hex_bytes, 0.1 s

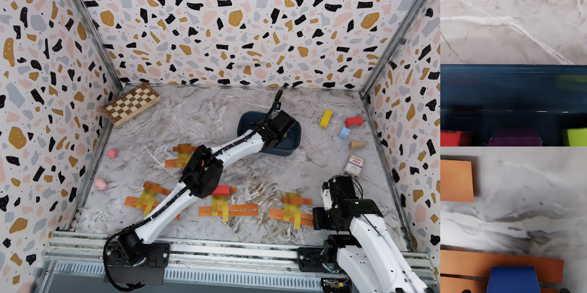R 330 868 251, 2 99 17, 100 -1 -5, 57. L 187 852 629, 16 66 73, 98 1 -21, 29. Camera 893, -2 84 54, 100 2 0

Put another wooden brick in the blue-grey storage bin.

8008008008008008006267EF7FB8048057F6805CD4
